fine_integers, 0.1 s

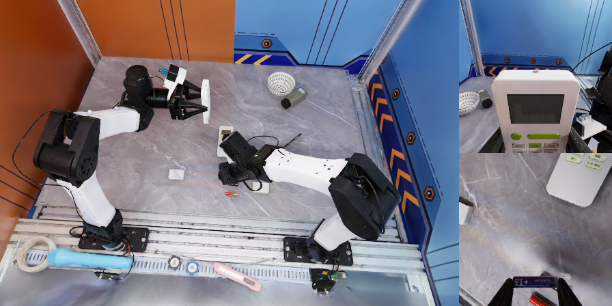R 212 -22 57, 25 38 -89, 41 -87 -26, 43. L 352 58 246, 0 -100 0, -100 0 3, 54. Camera -162 -40 842, 50 2 -86, 6 -100 1
21229,-2226,5710,-27137,-5363,-4676,4279,35239,5761,24617,12254,-11877,11795,5437

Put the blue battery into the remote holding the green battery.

24069,-1041,9184,-24177,-7157,-7101,3984,35242,5759,24613,12260,-11872,11785,1278
